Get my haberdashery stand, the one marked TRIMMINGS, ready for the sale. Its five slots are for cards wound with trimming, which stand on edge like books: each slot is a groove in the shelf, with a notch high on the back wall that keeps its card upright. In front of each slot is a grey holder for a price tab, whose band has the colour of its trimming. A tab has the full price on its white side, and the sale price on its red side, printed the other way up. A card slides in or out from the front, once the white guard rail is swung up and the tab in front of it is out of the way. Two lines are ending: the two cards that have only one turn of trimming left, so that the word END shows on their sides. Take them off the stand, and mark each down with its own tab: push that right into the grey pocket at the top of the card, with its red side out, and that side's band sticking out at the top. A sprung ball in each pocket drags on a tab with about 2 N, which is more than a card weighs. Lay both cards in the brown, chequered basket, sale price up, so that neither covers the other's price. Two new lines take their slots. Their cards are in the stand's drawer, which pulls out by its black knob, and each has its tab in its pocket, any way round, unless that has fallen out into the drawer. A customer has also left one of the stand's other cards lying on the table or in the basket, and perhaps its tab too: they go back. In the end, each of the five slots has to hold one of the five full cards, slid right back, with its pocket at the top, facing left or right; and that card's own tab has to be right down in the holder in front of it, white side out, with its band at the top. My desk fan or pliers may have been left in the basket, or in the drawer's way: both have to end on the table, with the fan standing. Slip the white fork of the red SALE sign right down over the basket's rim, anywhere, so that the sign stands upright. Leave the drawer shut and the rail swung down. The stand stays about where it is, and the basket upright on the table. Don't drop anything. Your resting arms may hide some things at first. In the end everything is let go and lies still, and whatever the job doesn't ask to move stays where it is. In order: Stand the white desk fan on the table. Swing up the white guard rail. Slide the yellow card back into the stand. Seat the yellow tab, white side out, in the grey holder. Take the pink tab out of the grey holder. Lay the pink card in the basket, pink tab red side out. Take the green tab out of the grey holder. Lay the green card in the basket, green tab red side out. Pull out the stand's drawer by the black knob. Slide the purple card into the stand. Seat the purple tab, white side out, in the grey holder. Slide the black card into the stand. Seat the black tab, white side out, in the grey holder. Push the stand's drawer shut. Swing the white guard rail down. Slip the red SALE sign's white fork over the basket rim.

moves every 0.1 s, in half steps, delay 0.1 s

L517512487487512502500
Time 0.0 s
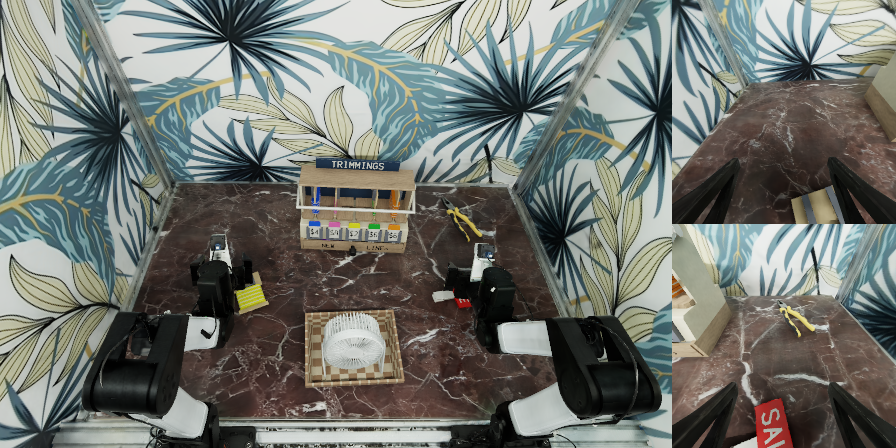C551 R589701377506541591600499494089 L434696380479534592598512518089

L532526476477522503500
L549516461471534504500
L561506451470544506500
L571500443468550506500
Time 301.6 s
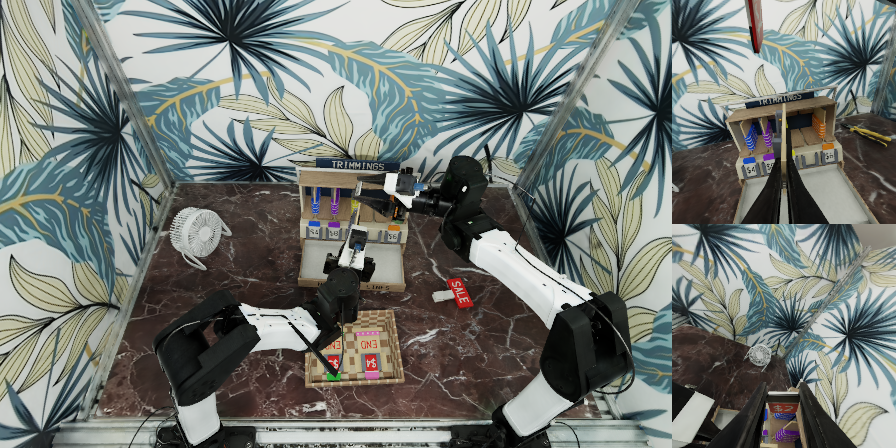C551 R514629375402499519516444581031 L514665376513499599598513488004

R488450510562506505500 L505522503488494500500
R486456507562506507500 L513542505478488498500
R486462507564506507500 L532554511469482492500
R487464505564506507500 L551552512464476485500
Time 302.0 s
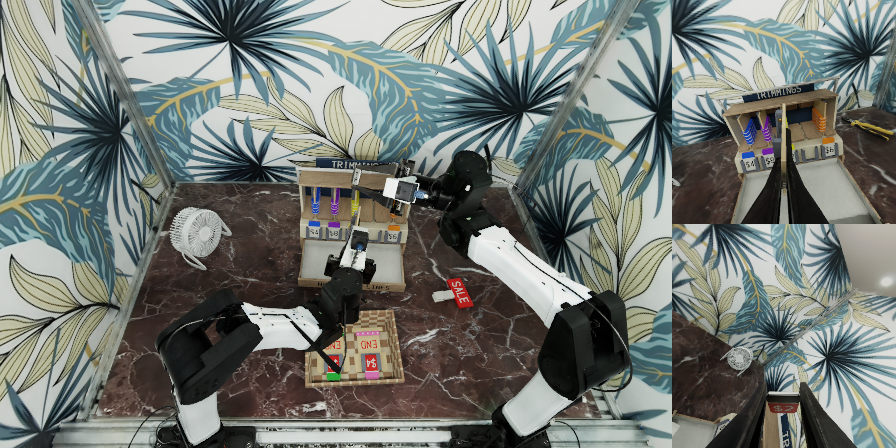C551 R512622375402491517518423562031 L515670377511505599598514488004

R487464505564506507500 L563538513467478481500
R487464503562506507500 L557530510471480482500
R489474502548506506500 L532522504478482487500
R489478502542504505500 L515516515487486493500
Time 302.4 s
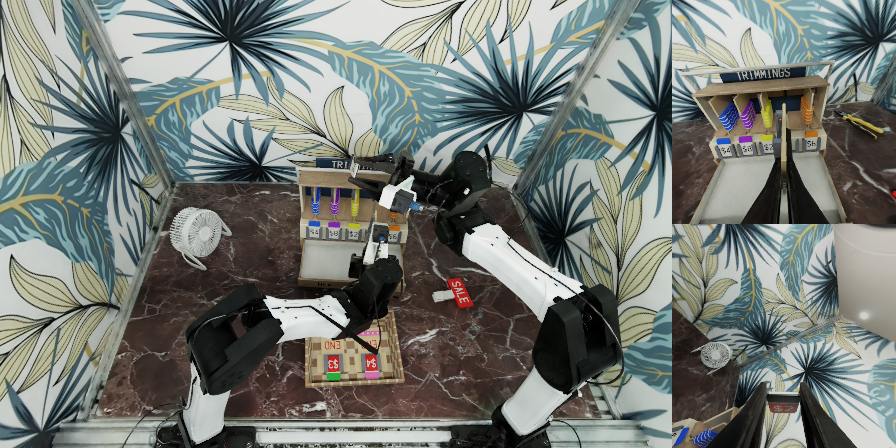C551 R511617375402483515521409535031 L528675379506520598600504493004

R491484502538504504500 L505508526493488494500
R491486504534502503500 L505498534499490494500
R491490502530502504500 L508490532502494492500
R491492502522502502500 L501484527502494492500
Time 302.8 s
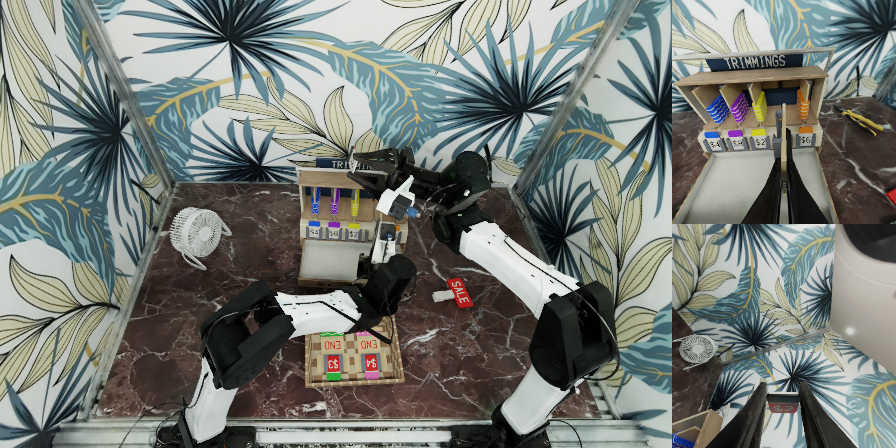C551 R510614375403480513522405522031 L531678381505524597600504494004

R491492502522502502500 L497482526504494493500
R489490504524500503500 L497482526503494495500
R489490506528500504500 L496484528503494495500
R488492508526502503500 L496484528503494495500
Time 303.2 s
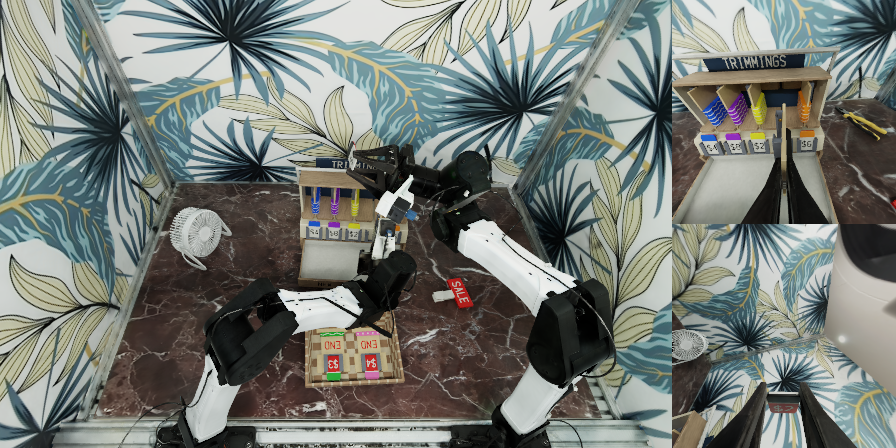C551 R510612375403478510523403511031 L531679384504524597600503495004

R488494508522502502500 L496482522503494495500
R490492510518502502500 L499480516503494495500
R492494509512502500500 L500482512503494495500
R492502509508502502500 L498482510503496495500
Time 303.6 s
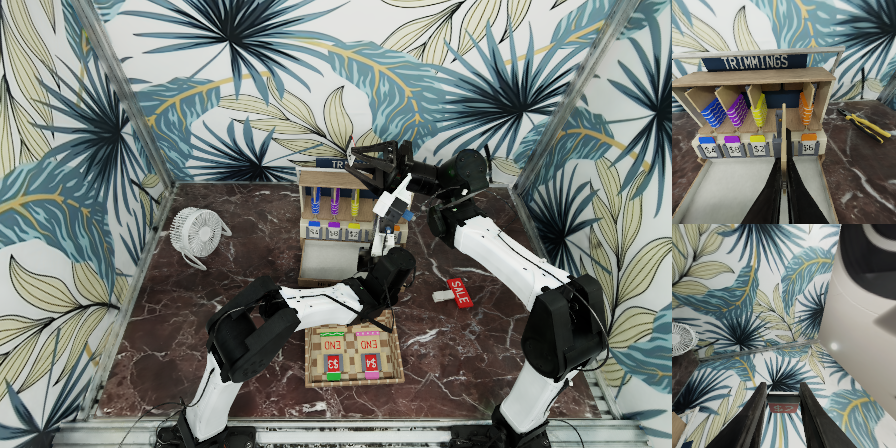C551 R509610375403476508524403502031 L530679386504524597600503496004

R492506509 L496484509503496496500
R492508509 L496484509503496496500
R492508511 L496484507503496496500
R492508511 L497488505503496496500
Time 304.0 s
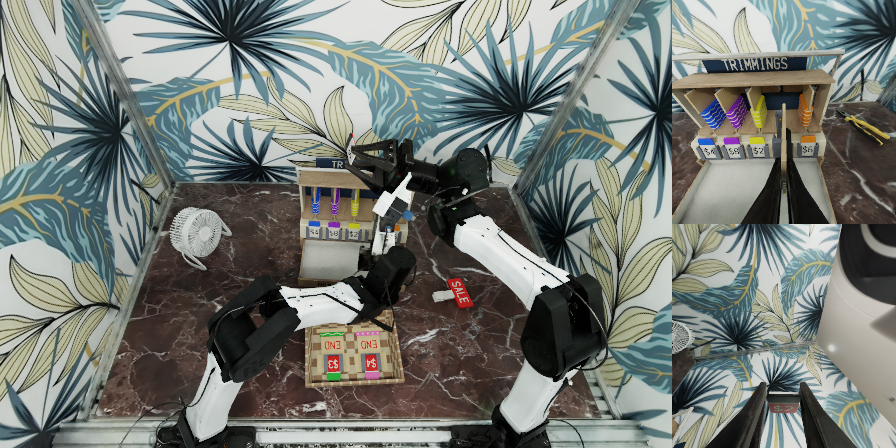C551 R509610375403475508525403499031 L531678386504523597600502496004

R494508509 L495496503
R497502505 L496498501
R500496502 L496500501
R502494502
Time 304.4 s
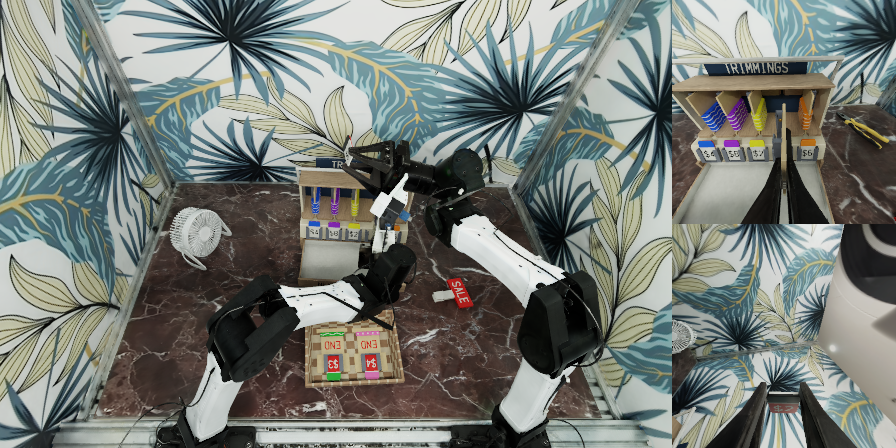C551 R508611376403476507524403500031 L531677387503522597600501496004

R502496502
R502496502
hold
hold
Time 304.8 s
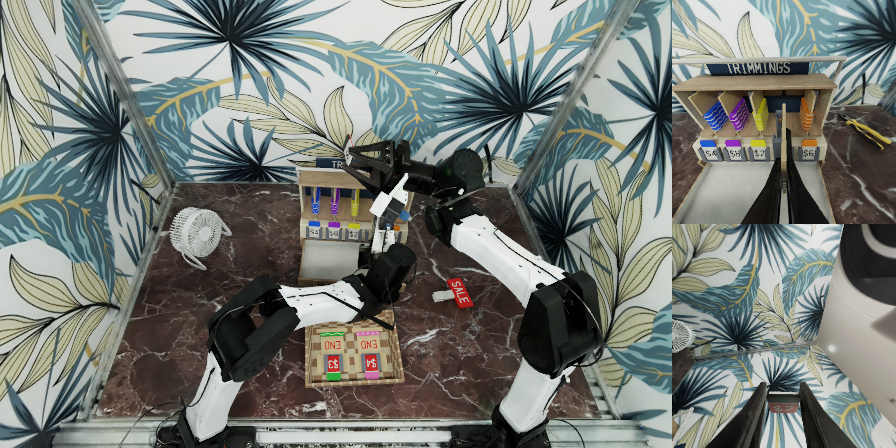C551 R508611376403475508525403499031 L530677387502522597600501497004

hold
hold
hold
L501498504
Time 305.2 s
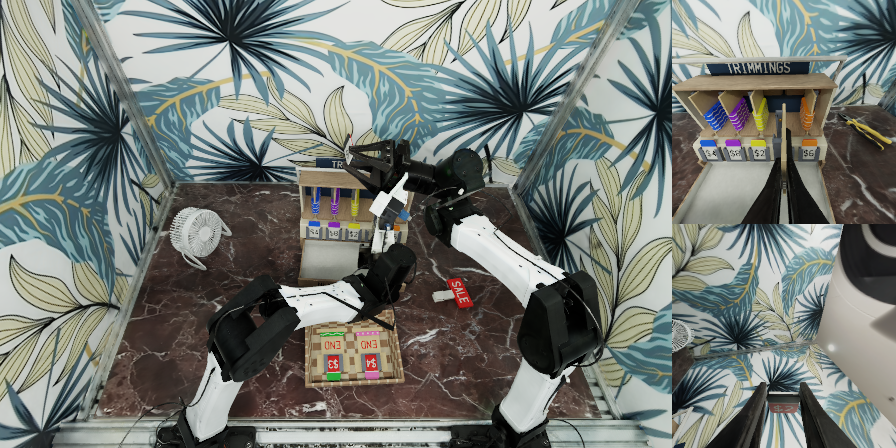C551 R508611377403475508525403499031 L530677387502522597600501498004

L502498509
L503500515
L502504519502502500500
L503504515
L503504513
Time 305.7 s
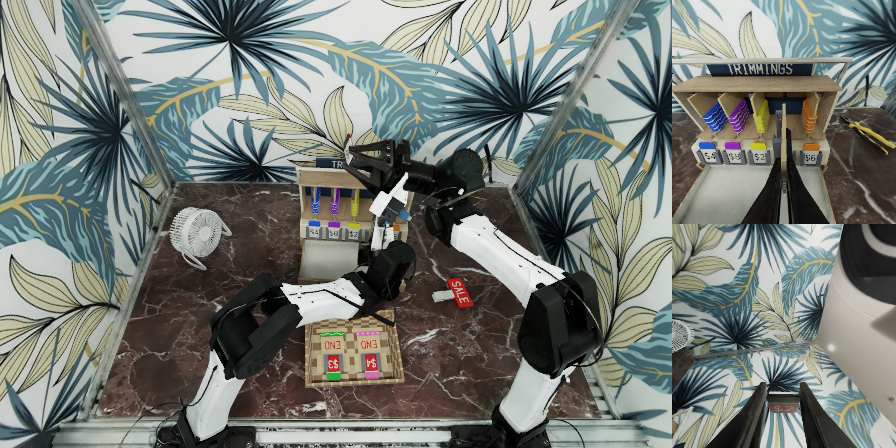C551 R508611377403475508525403499031 L530677389501522598600500499004

L507500514502506500500
L509498516502506500500
L509500516502506500500
L507502514500506502500
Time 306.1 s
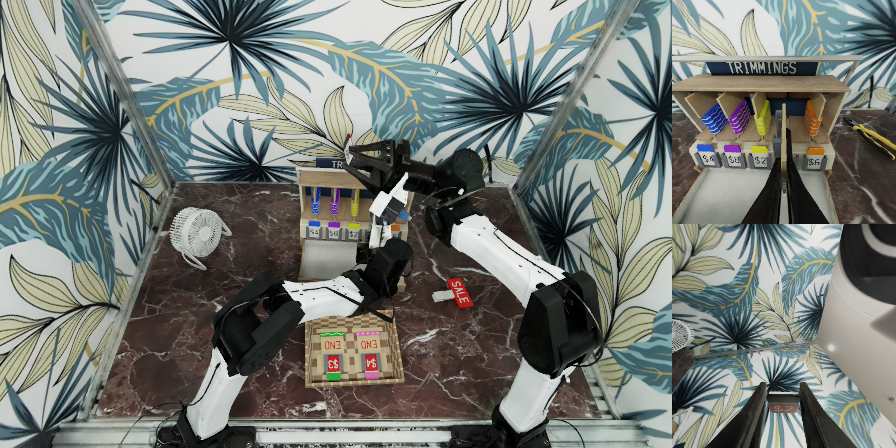C551 R508611377403475508525403499031 L529678392500521598600500500004

L509500506500506502500
L510498502500506502500
L510498500500508502500
L511500498499508504500
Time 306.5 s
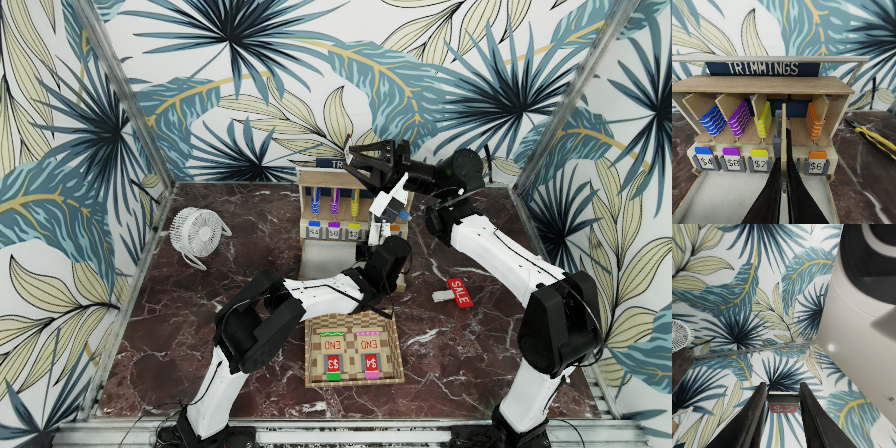C551 R508611377403475508525403499031 L528678393499521598600499501004

L511500498499506504500
L508500500
L506500499
L504500499
